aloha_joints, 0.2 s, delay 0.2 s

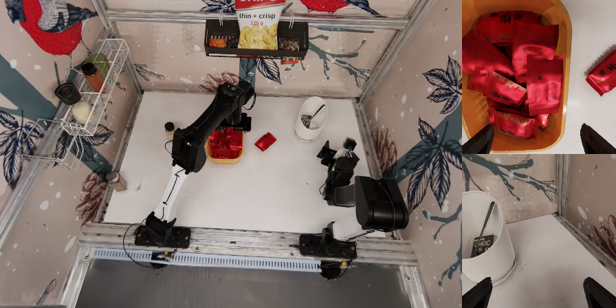R joints -1 87 12 65 15 7, 362 -359 133, 94 -28 -17, -30 -95 -8, 85. L joints -30 139 142 -87 -2 -30, 422 62 130, 11 -2 -99, 0 -100 2, 83. Camera -188 40 974, 51 3 -86, 6 -100 0
[-0.527, 2.435, 2.484, -1.514, -0.030, -0.523, 0.97, -0.022, 1.510, 0.215, 1.129, 0.263, 0.115, 1.00]

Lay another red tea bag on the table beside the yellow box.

[-0.514, 2.438, 2.482, -1.544, -0.043, -0.539, 0.98, -0.022, 1.510, 0.215, 1.129, 0.263, 0.115, 1.00]
